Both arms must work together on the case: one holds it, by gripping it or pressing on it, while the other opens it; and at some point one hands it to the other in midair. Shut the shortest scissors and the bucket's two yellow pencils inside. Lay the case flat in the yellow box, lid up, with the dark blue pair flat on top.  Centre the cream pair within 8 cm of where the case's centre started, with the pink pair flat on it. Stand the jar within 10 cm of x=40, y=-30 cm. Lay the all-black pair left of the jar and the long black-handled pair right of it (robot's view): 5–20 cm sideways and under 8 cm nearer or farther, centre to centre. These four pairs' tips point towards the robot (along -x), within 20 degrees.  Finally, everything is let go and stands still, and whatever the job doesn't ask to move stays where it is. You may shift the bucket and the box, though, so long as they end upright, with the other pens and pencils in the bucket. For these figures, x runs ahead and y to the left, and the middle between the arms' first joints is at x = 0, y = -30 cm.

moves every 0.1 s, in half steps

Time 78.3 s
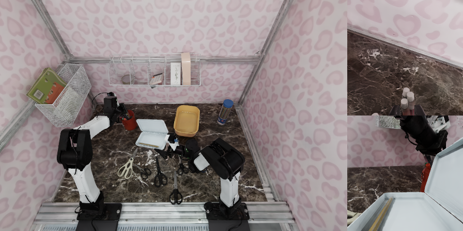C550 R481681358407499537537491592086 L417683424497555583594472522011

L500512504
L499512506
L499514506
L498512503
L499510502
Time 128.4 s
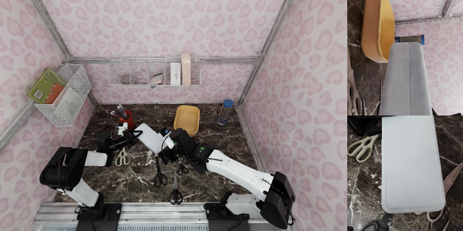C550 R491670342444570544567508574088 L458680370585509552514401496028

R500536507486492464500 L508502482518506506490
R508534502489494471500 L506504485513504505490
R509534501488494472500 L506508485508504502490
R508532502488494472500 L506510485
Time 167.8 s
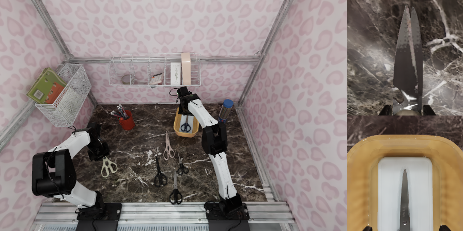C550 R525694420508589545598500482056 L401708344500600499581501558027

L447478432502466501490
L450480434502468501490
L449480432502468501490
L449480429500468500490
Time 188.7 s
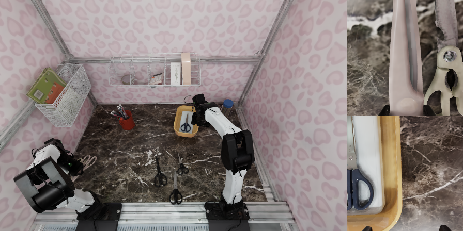C550 R543688393507593537598501478056 L373706325503600500408503539027

L437488510510470503490
L443490511508472502490
L440490512509470501490
L452486511508476502490
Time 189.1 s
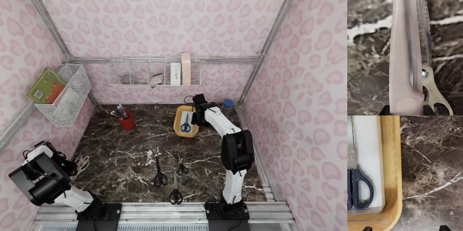C550 R543688393507593537598501478056 L366708324503600500404503528027

L470494513508484502490
L483500513508490502490
L486506513508492502490
L488508509506492501490
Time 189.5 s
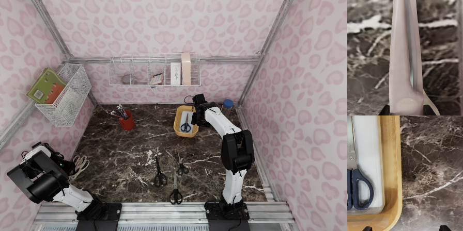C550 R543688393507593537598501478056 L362709325502600502403501523027

L493506505504492500490
L498506503504494500490
L498506503504494500490
L499508502504494500490
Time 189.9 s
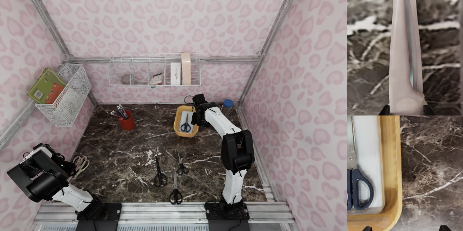C550 R543688393507593537598501478056 L361712325501600502403501522027

L498508503504494500490
L498504503503494499490
L498498503503494499490
L497492505504496500490
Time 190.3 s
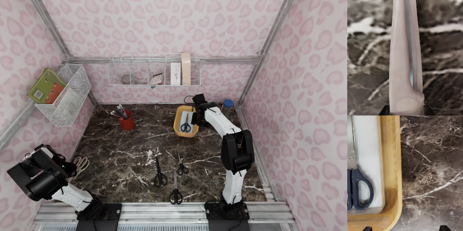C550 R543688393507593537598501478056 L361714325501600502402501522027

L500490504504496500490
L500490504503496499490
L501490503
L501490503
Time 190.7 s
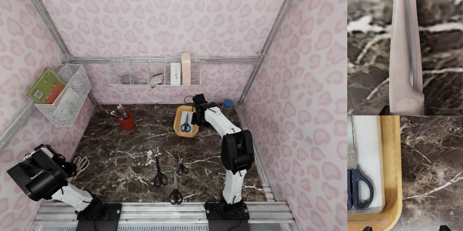C550 R543688393507593537598501478056 L361714325501600503402501521027

L499490502
L499490502
L496490502
L495490504
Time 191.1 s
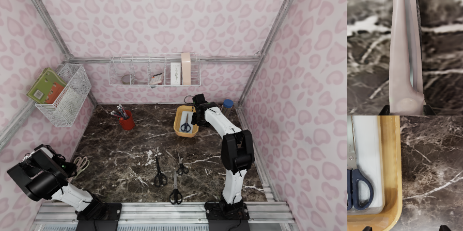C550 R543688393507593537598501478056 L362714325502600503402502520027

L495492504
L496494502
L497496501
L497496501
L497496501
hold
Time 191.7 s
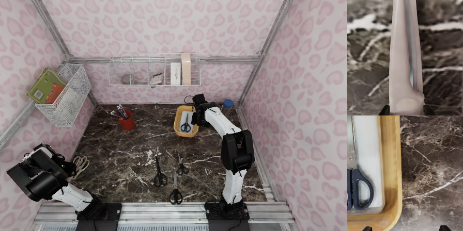C550 R543688393507593537598501478056 L361713326502600503402501520027

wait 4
L500504500
L500508500
L500514500
L500520500
L500524500
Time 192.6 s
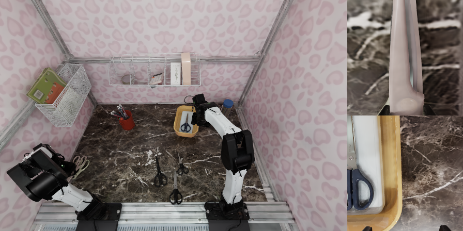C550 R543688393507593537598501478056 L361713326501600504402500520027

L504528498
L507528495
L511526493
L511524493
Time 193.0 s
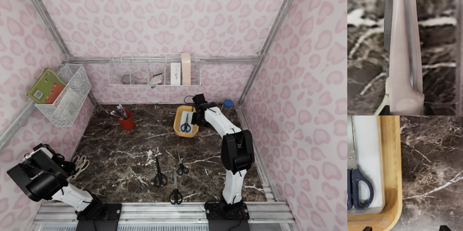C550 R543688393507593537598501478056 L360713327499600506402498520027

L511524493
L511524493496500495540
L512524491496500495540
L511522493496500495533
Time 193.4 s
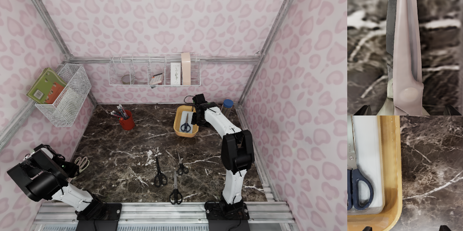C550 R543688393507593537598501478056 L360715326500600505402499520065

L507516495
L504510498
L503504499
hold
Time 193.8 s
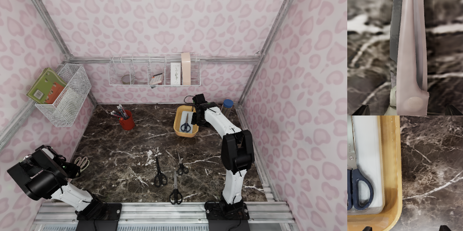C550 R543688393507593537598501478056 L361716326501600504402500520067

hold
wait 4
L500474493
L498450487
L497434485
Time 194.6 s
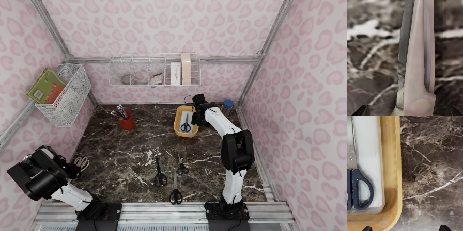C550 R543688393507593537598501478056 L362716325503600503402502520067

L490420490
L490420490504502505500
L496426486
L529442482502518501500
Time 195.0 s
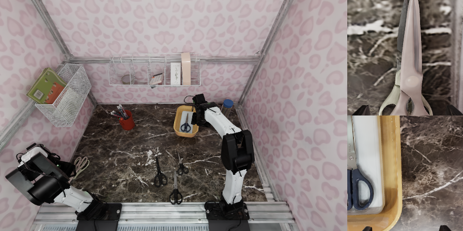C550 R543688393507593537598501478056 L360707323502600504402501518067

L558454480499530502500
L556468484499528502500
L570480483497534501500
L574490483497538501500
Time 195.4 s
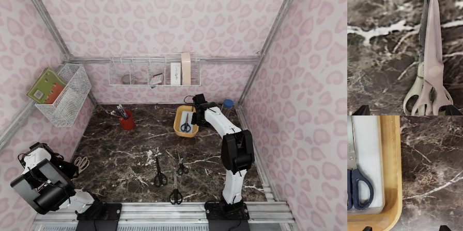C550 R543688393507593537598501478056 L370702321502600504405501530067

L566492485499534502500
L567488483498536503500
L570488483500538504500
L562490485498534503500
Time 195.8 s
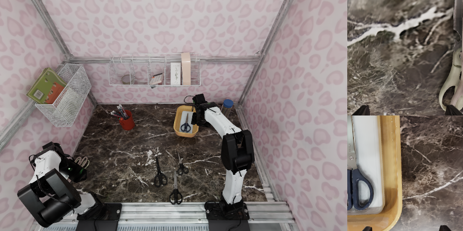C550 R543688393507593537598501478056 L382702319503600503412501547067

L565490480497534505500
L567492481497536505500
L559494481495532504500
L555492481496528502500
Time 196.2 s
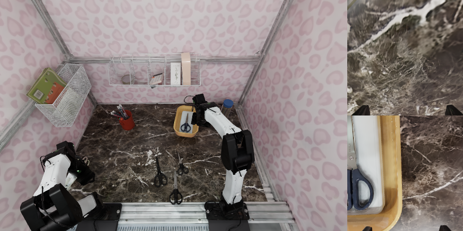C550 R543688393507593537598501478056 L393701318503600502422501562067

L548492481495524504500
L546494480497522505500
L541494482498518503500
L522494485498508503500
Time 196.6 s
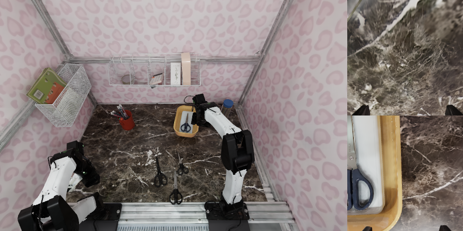C550 R543688393507593537598501478056 L400701316503600501431501572067

L517494487498506503500
L516494488498506503500
L516496488500508504500
L516496488500508504500
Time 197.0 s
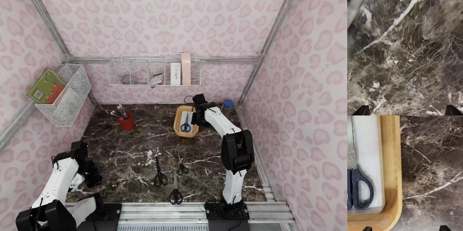C550 R543688393507593537598501478056 L404701315503600500434501575067

L514496487500506504500
L513494489500506504500
L510494490500506504500
L505494491500550504500
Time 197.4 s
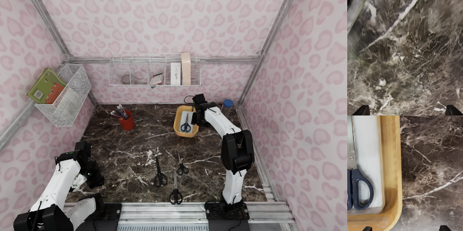C550 R543688393507593537598501478056 L406701315503600500438501579067

L501496491500594504500
L498496492500634504500
L497496494501654505500
L497496494501666505500
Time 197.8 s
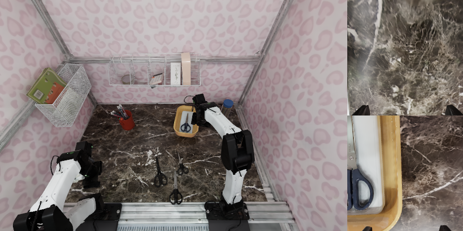C550 R543688393507593537598501478056 L407701314503600500489501599067

L496496495502672504500
L496494495502674504500
L495494497502676504500
L495494497502628504500
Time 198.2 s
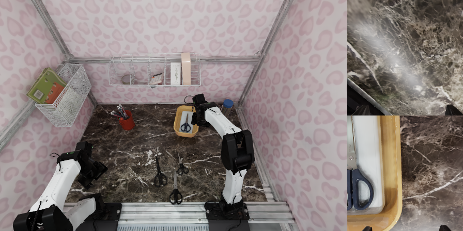C550 R543688393507593537598501478056 L407701314503600499563499578067

L496494500502582504500
L495494501502544504500
L495494501502524504500
L495494501504514505500
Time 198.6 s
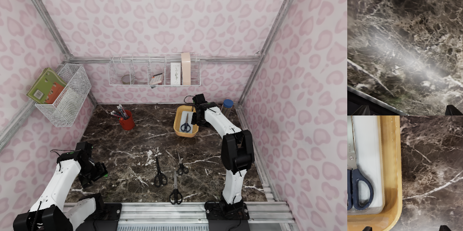C550 R543688393507593537598501478056 L407701313503600498580499561067

L494494503504510505500
L494494503502506504500
L496496502
L498496503
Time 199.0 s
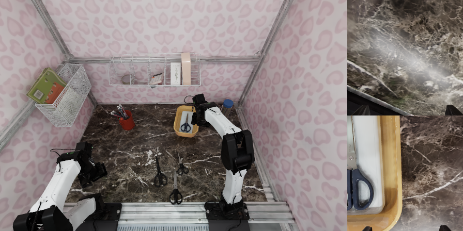C550 R543688393507593537598501478056 L406701313501600498582500557067

L498496503
L500496504
L500496504
L500498504
L500498504
L500498504
L500498504
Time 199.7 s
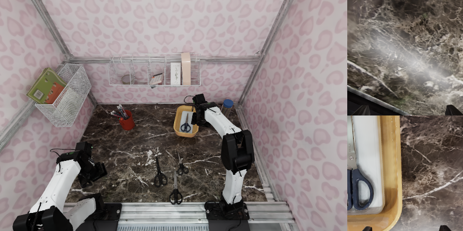C550 R543688393507593537598501478056 L406701313501600499582500557067

hold
hold
L500500500500546500500
L500500500500594500500
